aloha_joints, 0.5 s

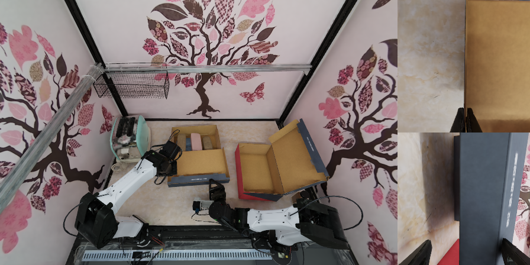R joints 78 81 27 20 53 -59, 194 -21 119, 88 33 -33, 33 7 94, 78. L joints -28 78 62 -58 -10 -33, 266 199 133, 33 4 -94, 11 -99 0, 2. Camera -102 31 887, 64 2 -77, 4 -100 0
[-0.489, 1.366, 1.084, -1.006, -0.182, -0.571, 0.02, 1.364, 1.420, 0.479, 0.357, 0.919, -1.034, 0.83]

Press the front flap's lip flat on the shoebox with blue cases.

[-0.489, 1.366, 1.084, -1.006, -0.182, -0.571, 0.00, 1.284, 1.456, 0.509, 0.444, 0.824, -1.113, 0.83]
